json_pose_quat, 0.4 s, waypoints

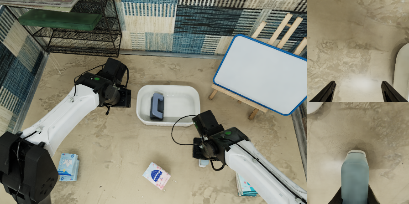R 298 -168 38, 11 -1 -99, -4 -100 0, 27. L 462 168 73, 30 1 -96, 3 -100 0, 71. Camera 145 -3 762, 42 4 -91, 8 -100 -1
{"right": {"position": [0.298, -0.168, 0.038], "rotation": [0.002, 0.998, -0.019, 0.056], "gripper": 0.027}, "left": {"position": [0.462, 0.168, 0.073], "rotation": [0.002, -0.989, -0.017, -0.150], "gripper": 0.071}}

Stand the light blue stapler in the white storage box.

{"right": {"position": [0.365, -0.138, 0.121], "rotation": [-0.013, 0.996, 0.008, 0.092], "gripper": 0.000}, "left": {"gripper": 0.072}}
